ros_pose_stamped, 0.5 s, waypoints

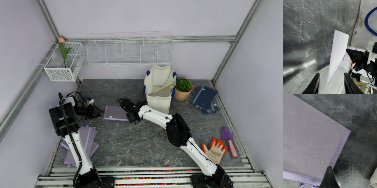R 404 103 17, 41 4 -91, 41 -90 14, 0. L 414 340 50, 19 -82 -54, 12 -52 84, 41. Camera -109 70 900, 63 -2 -78, -2 -100 0
right_pose: {position: {x: 0.4042, y: 0.1035, z: 0.0168}, orientation: {x: 0.953, y: 0.218, z: 0.211, w: 0.025}}
right_gripper: {position: 0.0000}
left_pose: {position: {x: 0.4142, y: 0.3395, z: 0.0496}, orientation: {x: 0.871, y: 0.097, z: 0.055, w: 0.478}}
left_gripper: {position: 0.0410}

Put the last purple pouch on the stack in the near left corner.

right_pose: {position: {x: 0.3937, y: 0.0968, z: 0.0001}, orientation: {x: 0.957, y: 0.225, z: 0.180, w: 0.027}}
left_pose: {position: {x: 0.4206, y: 0.3077, z: 0.0377}, orientation: {x: 0.872, y: 0.093, z: 0.053, w: 0.478}}
left_gripper: {position: 0.0423}
